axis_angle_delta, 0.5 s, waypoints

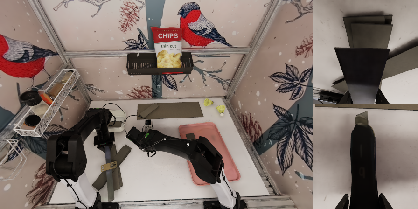R 338 51 77, 61 -9 -79, -4 -100 8, 35. L 273 293 86, -28 1 -96, 28 -96 -10, 27. Camera -62 18 811, 68 -1 -73, -2 -100 -1

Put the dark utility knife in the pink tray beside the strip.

right position: -2.7 -14.1 0.5; rotation: 0.63 -0.24 0.74 5.6; gripper: 1.8
left position: -0.2 -1.7 -0.1; rotation: -0.01 0.00 -1.00 1.4; gripper: 1.3
